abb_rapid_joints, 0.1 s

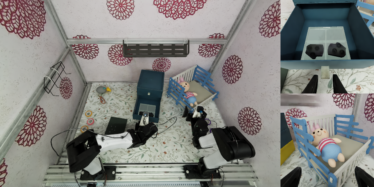R joints 6 90 9 78 15 2, 357 -311 143, 99 -15 -4, -15 -99 -1, 94. L joints -62 89 46 -5 -41 -34, 272 26 112, 82 -15 -55, -20 -98 -3, 26. Camera -116 62 882, 64 -1 -77, -1 -100 0
T_ROB_R: MoveAbsJ [5.7,90.2,9.4,77.9,15.1,2.0], vmax, fine, tool0;
T_ROB_R: g_MoveTo 93.6;
T_ROB_L: MoveAbsJ [-61.9,89.1,46.2,-4.7,-40.9,-33.5], vmax, fine, tool0;
T_ROB_L: g_MoveTo 25.9;

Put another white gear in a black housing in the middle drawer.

T_ROB_L: MoveAbsJ [-63.5,85.3,44.3,-10.4,-40.4,-35.8], vmax, fine, tool0;
T_ROB_L: g_MoveTo 25.8;
